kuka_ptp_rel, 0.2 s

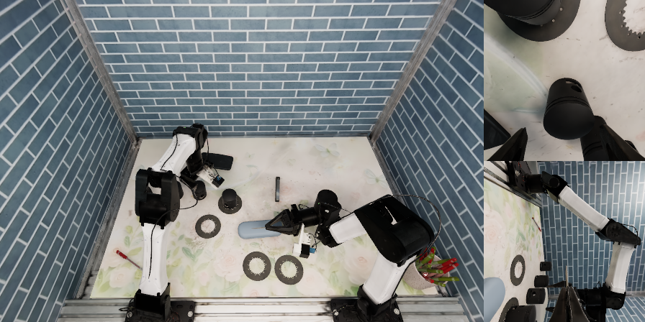R joints 25 104 28 73 -78 -92, 212 -26 157, -22 97 -1, 1 1 100, 2. L joints -11 131 118 -78 0 112, 433 224 86, -2 0 -100, -84 54 2, 73. Camera -130 62 889, 64 0 -77, -1 -100 0

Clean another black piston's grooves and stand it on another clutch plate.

R: GRIP(0.0)
L: PTP_REL {A1 0.10, A2 -0.32, A3 -1.53, A4 1.29, A5 -0.02, A6 -0.29}
L: GRIP(74.3)
